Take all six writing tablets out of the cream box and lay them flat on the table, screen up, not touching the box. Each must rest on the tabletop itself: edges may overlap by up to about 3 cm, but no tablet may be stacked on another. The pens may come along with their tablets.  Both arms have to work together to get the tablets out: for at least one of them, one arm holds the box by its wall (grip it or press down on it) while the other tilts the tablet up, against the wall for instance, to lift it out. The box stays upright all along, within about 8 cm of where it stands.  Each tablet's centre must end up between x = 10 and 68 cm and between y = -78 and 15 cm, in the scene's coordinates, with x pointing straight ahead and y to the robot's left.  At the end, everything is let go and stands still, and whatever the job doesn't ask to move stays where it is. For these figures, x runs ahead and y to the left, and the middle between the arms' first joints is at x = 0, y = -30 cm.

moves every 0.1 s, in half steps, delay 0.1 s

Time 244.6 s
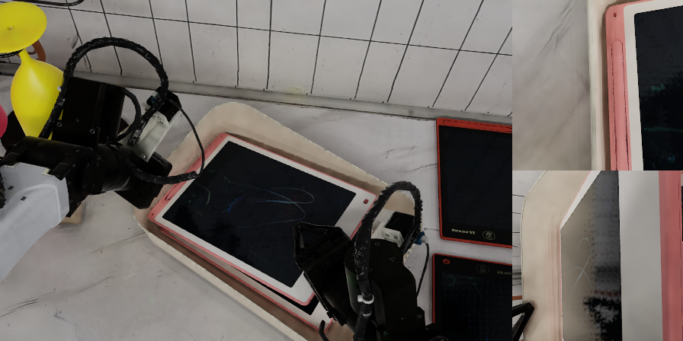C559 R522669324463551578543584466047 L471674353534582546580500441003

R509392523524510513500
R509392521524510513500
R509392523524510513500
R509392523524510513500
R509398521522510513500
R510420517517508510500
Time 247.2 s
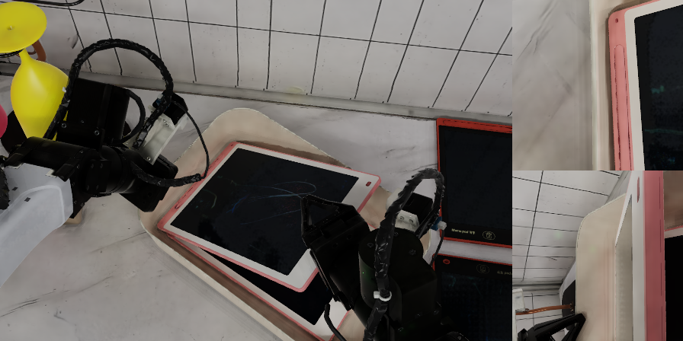C559 R523655327464541584536589473046 L474674351537582543579497439003

L493500505
L494500503
L496500503
L496500503
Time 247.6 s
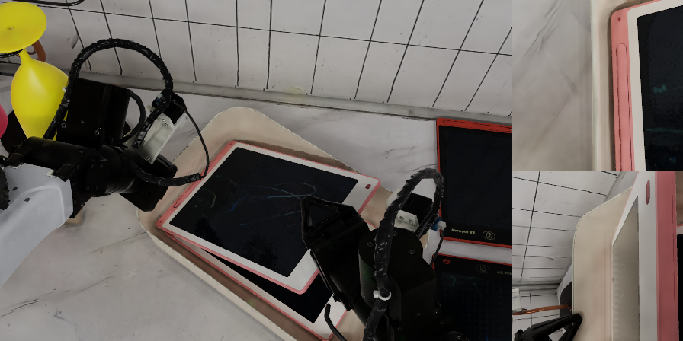C559 R523656327464541584537589472046 L473674351536582544580498439003

L496500503
R498496500 L496500503
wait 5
R498498502495500491460
R496500503487500482460
R495496505490500483474
R495490505494500489494
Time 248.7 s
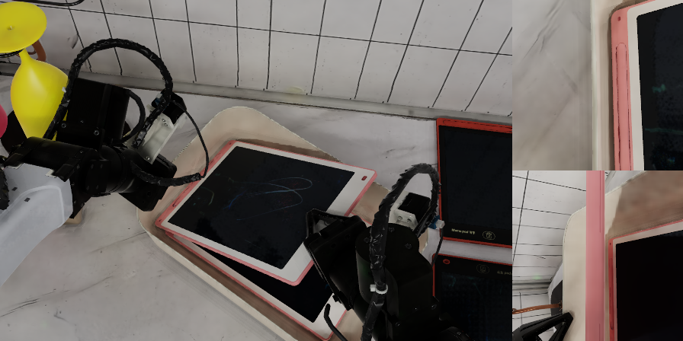C559 R523657327465546582541586469005 L473674352536582544580498440003

R496492501499502494495
R498494500499502496495
R498494500
R498494500
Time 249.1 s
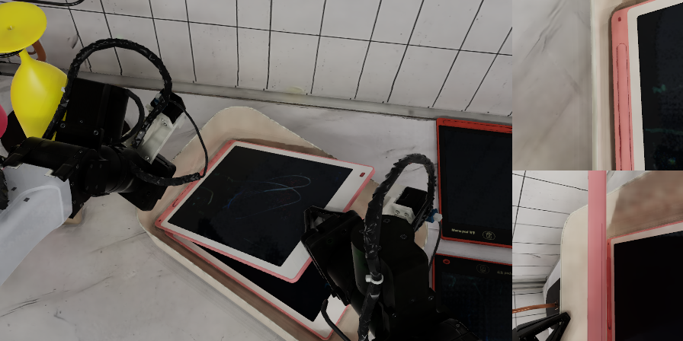C559 R523657327466547581542585469005 L473674352536582544580498440003

R498496500
hold
hold
hold
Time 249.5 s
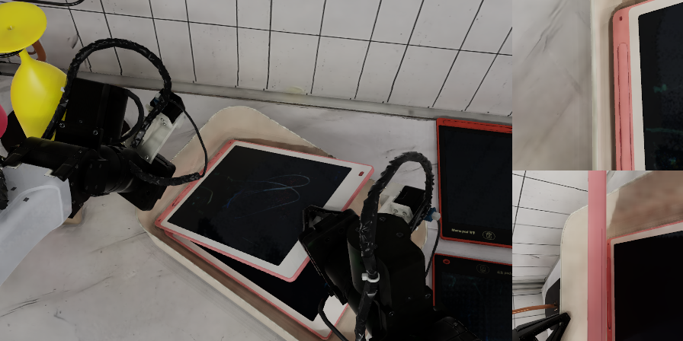C559 R522656327467548581543584468005 L473674352536582545580498440003

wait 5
R513476492505500503495
R526452482507500509495
R542426468512500516495
R557402456517500524495
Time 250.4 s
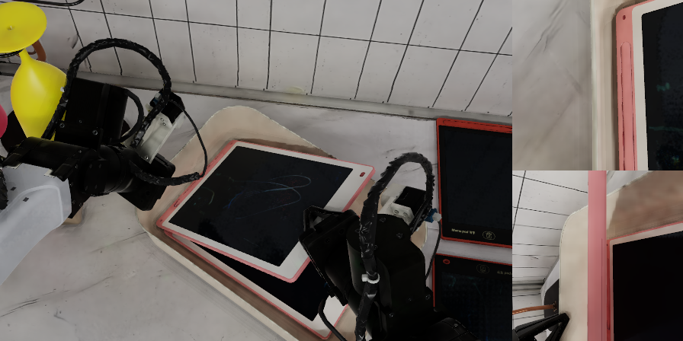C559 R523656326467548581544584468005 L472674352536582545580498440003

R568380448525500533495
R570364448532500540495
R554366454534498542495
R538372465534496542495
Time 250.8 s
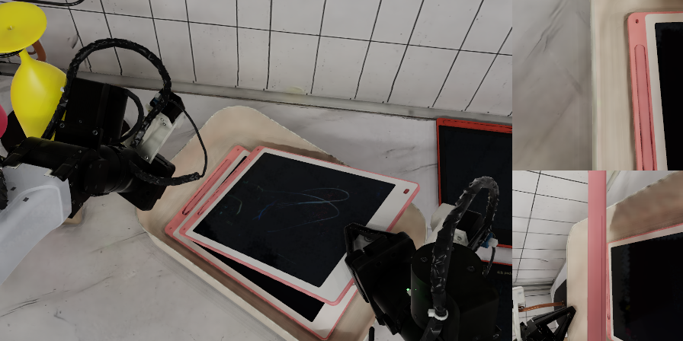C559 R535648317467545583538587468005 L472674352536582545580498440003

R523392461531492536495
R519416449526488531495
R530428409521482523495
R542430381519476520495
